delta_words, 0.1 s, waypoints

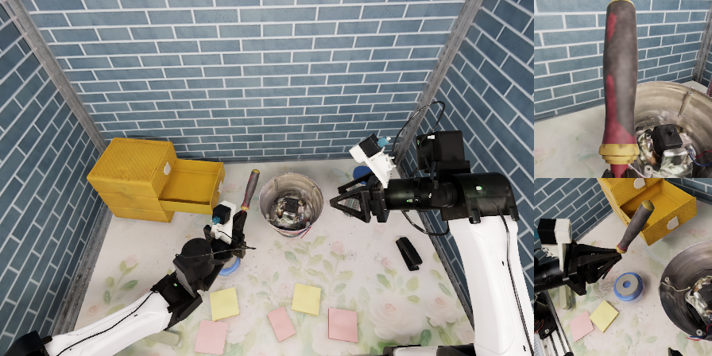R 146 458 337, -83 47 30, 49 37 79, 52. L -69 604 384, 43 7 90, 90 -2 -43, 8. Camera 861, -1 76 65, 100 1 0

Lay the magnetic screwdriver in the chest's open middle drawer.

R down 9 near 2 tipnear 3 open 1 L left 35 down 17 away 21 tipnear 16 ccw 13 tipleft 2 close 8
